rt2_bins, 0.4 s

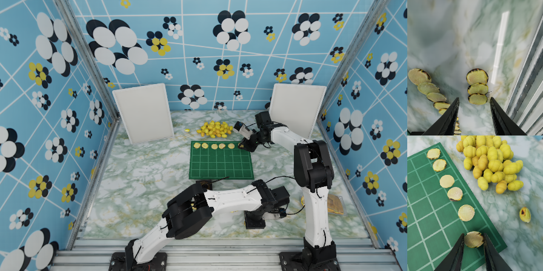R 507 -119 30, 30 51 -81, 84 -54 -3, 31. L 145 -116 22, 1 -2 -100, -100 -2 -1, 51. Camera -114 62 882, 62 1 -78, 0 -100 -1

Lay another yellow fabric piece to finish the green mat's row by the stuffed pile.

0 128 128 127 128 128 128 197 128 128 128 128 128 128 113
